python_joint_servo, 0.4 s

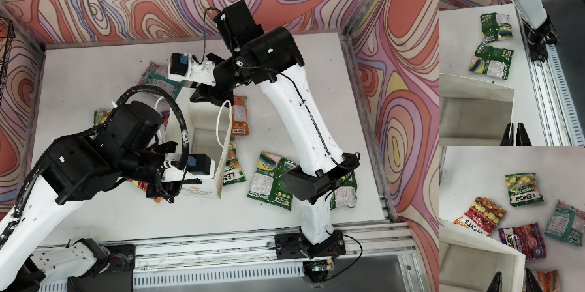R joints 29 121 147 -89 -35 -51, 346 -8 319, 4 68 -73, 100 -4 2, 19. L joints -48 83 97 -72 33 41, 151 -1 320, -11 -70 -71, -99 15 1, 3. Camera 31 -43 890, 31 -2 -95, -7 -100 0
right.servo_j([0.498, 2.114, 2.564, -1.559, -0.618, -0.894])
right.gripper.move(0.019)
left.servo_j([-0.839, 1.454, 1.699, -1.252, 0.578, 0.709])
left.gripper.move(0.003)

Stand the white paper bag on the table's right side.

right.servo_j([0.498, 2.126, 2.585, -1.574, -0.618, -0.894])
right.gripper.move(0.011)
left.servo_j([-0.839, 1.454, 1.698, -1.251, 0.579, 0.709])
left.gripper.move(0.000)
